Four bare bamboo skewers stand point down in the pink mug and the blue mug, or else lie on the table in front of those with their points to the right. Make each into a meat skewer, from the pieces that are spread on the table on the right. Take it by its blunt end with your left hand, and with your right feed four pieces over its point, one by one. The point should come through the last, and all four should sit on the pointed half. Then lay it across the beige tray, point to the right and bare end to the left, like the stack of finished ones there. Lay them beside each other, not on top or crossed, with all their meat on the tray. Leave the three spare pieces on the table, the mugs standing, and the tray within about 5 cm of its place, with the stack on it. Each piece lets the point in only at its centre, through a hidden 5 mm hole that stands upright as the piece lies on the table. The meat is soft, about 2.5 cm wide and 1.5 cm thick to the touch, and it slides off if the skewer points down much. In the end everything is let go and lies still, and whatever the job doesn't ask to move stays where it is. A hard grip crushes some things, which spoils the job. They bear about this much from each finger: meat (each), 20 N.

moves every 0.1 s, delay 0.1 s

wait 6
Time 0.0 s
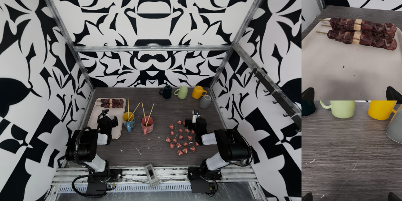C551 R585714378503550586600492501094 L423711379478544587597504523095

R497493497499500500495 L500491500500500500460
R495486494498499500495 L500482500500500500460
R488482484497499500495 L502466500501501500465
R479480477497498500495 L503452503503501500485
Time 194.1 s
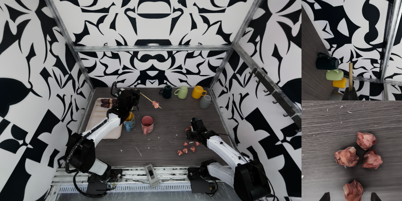C551 R577715345500590544600501497052 L484656397532525591518404520003

R503505493497499498500
R502504494
R501503496
R501503497
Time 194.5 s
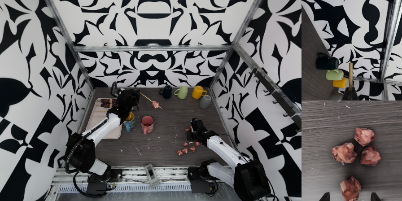C551 R577715344502591541600499498052 L484656397532525591518404520003

R500502498
R500502498
hold
hold
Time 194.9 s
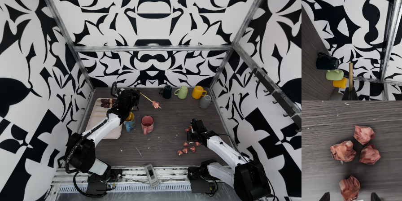C551 R578716343502591541600499498052 L484656397532525591518404520003

hold
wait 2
R499504500500500501495
R499508500500500501495
R499512501500500501495
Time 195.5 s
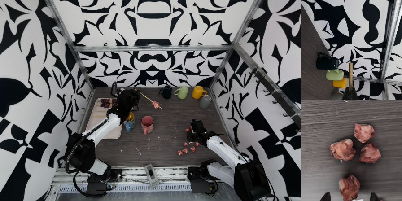C551 R578717342502592540600499498050 L484656397532525591518404520003

R498513503501500501495
R497513505502500501495
R497512505502500501495
R497509506502501501495
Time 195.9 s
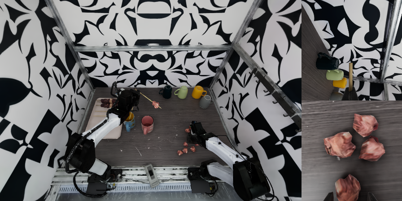C551 R578721341502592539600498498043 L484656397532525591518404520003

R498507507502501501495
R498504507502501501495
R498502506502501501495
R499500505502501501495
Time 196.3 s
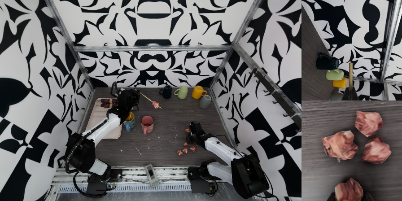C551 R578723342502592539600498498036 L484656397532525591518404520003

R499501504501501501495
R499501503501501501495
R499501503501501501495
R499501502500501501495
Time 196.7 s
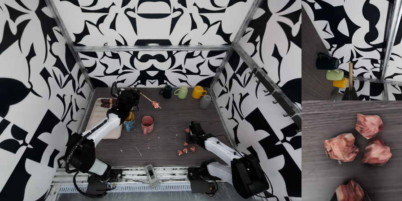C551 R577723342502591540600499498029 L484656397532525591518404520003

R500501502500501500495
R500500501500501500495
R500499501500501500495
R499491501501500501495
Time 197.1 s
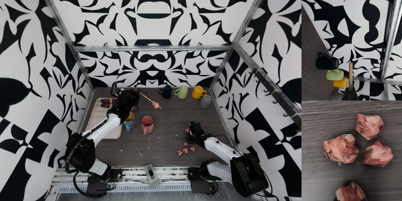C551 R577724342502592540600499498022 L484656397532525591518404520003

R498483501501500501495
R491466503505501505495
R483451506508502509495
R475442508512502515495
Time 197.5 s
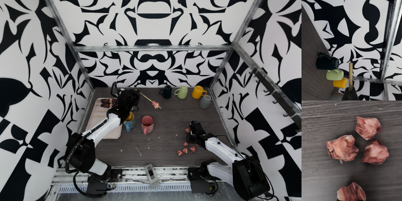C551 R576719343500590543600501497017 L484656397532525591518404520003

R471443506513503518495
R469447504513503520500
R466448504513504521508
R464446508514504523500
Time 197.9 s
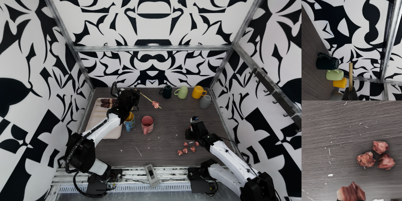C551 R567702346486580558598519496016 L484656397532525591518404520003

R463443510515505523500
R462440513517505524500
R461436516520506525500
R462433518522507525500
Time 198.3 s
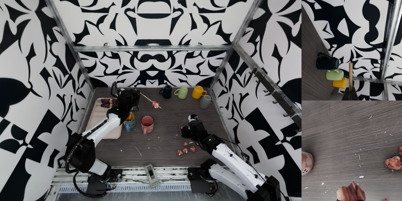C551 R556692346474571565593536498016 L484656397532525591518404520003

R463430519523508526500
R465430520523509527500
R467431521524509527500
R470437520523509527500
